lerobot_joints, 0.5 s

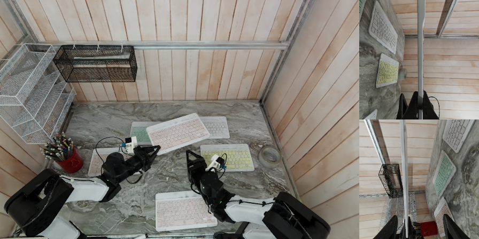R joints 46 72 13 51 23 92, 286 -109 163, 92 36 -15, -13 -7 -99, 60. L joints -36 93 27 63 15 -89, 317 18 186, 63 -78 -4, 3 -3 100, 6. Camera -119 -60 908, 63 -2 -78, -2 -100 0
{"right_j1.pos": 45.5, "right_j2.pos": 72.2, "right_j3.pos": 12.6, "right_j4.pos": 51.3, "right_j5.pos": 23.4, "right_j6.pos": 92.3, "right_grip.pos": 63, "left_j1.pos": -36.2, "left_j2.pos": 92.5, "left_j3.pos": 27.4, "left_j4.pos": 62.7, "left_j5.pos": 14.6, "left_j6.pos": -89.2, "left_grip.pos": 6}

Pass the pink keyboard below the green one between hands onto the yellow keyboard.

{"right_j1.pos": 41.9, "right_j2.pos": 86.1, "right_j3.pos": 18.2, "right_j4.pos": 67.4, "right_j5.pos": 19.8, "right_j6.pos": 92.6, "right_grip.pos": 63, "left_j1.pos": -36.2, "left_j2.pos": 92.5, "left_j3.pos": 27.4, "left_j4.pos": 62.7, "left_j5.pos": 14.6, "left_j6.pos": -89.2, "left_grip.pos": 0}
